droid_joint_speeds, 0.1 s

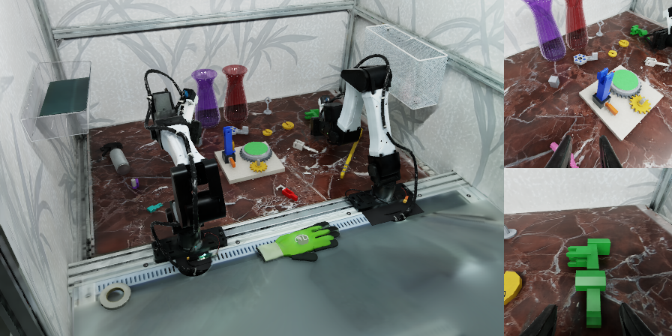R joints 5 117 31 68 14 4, 445 -306 37, 94 -15 -31, -16 -99 0, 55. L joints 3 41 38 -32 35 22, 248 219 219, 70 -54 -47, -61 -79 0, 25. Camera -805 397 861, 76 -26 -60, -32 -95 0

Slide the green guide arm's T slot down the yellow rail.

[-0.01, 0.04, 0.04, 0.00, -0.01, 0.00, 0.41, 0.00, 0.00, 0.00, 0.00, 0.00, 0.00, 0.72]
